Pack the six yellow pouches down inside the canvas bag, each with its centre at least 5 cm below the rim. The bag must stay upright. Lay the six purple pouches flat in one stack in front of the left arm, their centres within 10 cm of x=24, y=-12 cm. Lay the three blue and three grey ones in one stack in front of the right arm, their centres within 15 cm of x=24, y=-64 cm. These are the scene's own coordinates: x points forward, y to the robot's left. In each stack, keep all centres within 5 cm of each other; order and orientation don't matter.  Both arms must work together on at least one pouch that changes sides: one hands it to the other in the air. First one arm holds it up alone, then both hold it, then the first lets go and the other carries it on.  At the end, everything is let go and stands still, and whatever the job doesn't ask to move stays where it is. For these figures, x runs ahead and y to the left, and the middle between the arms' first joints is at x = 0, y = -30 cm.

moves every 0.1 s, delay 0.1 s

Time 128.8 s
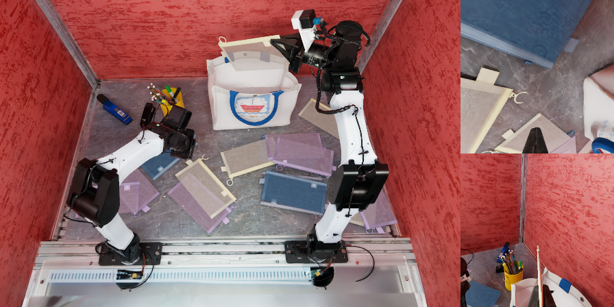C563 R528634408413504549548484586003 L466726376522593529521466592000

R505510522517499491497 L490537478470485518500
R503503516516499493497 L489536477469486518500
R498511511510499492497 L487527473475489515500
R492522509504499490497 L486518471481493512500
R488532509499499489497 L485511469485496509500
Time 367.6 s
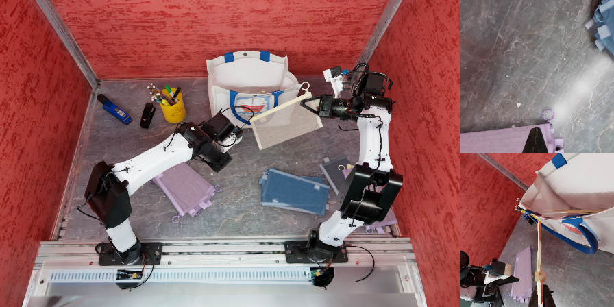C563 R552672384416532543552570549003 L491713354523595520566499425000

R488461501519498493498 L498492501503501497500
R489463502519498493497 L497492501503501497500
R488461502520498493498 L497492500502501498500
R488461504520499493498 L498493500
R490466506518500493497 L499496500
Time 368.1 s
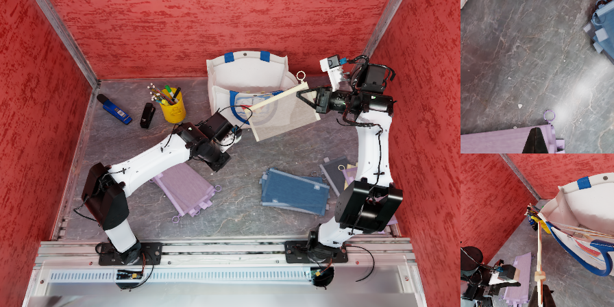C563 R546658381415528545552555566003 L491711354526594522565500424000

R489464507518500493498
R489462508519501492498
R490465509518501493497
R488464511519501493498
R487463513520501492498
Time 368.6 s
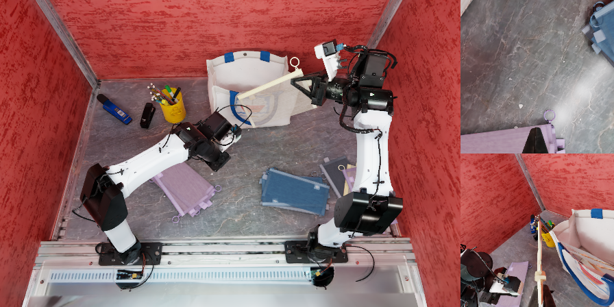C563 R540644381414524545551537578003 L491711354526594522565499424000

R488467514518502493498
R487469521519502493498
R486476529518502493498
R488481533516503493498
R486486540518503493498
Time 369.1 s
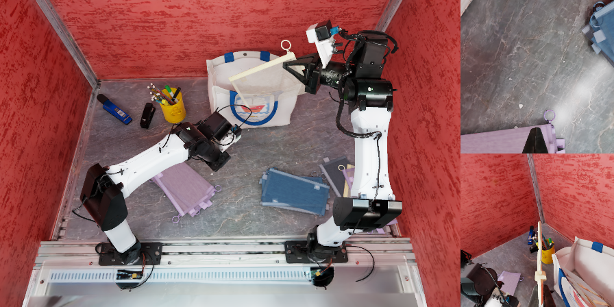C563 R531628382413519545548514587003 L491711354526594522565499424000

R485489545519503493498
R487492545518503493498
R488501550519503493498
R490508554521504493497
R492510550519504494498
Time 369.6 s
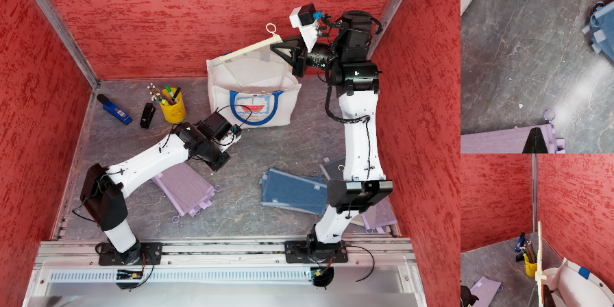C563 R524626393412516545545494589003 L491711354526594522565499424000

R493514552521503494498
R495516553523502494497
R497514548523502494498
R497517547522502494498
R497518545523502494497
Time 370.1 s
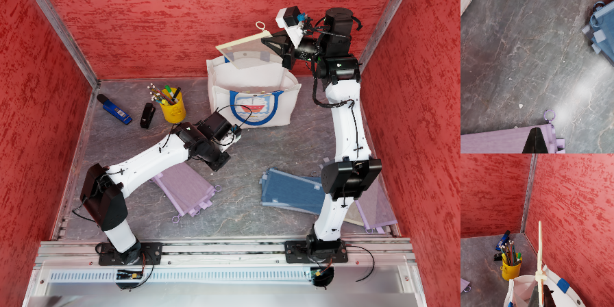C563 R521634407412514545541475588003 L491711354526594522565499424000

R498514539521502495497
R498512535519502496498
R501524528511503493498
R502535524505503490497
R503541520501503489497
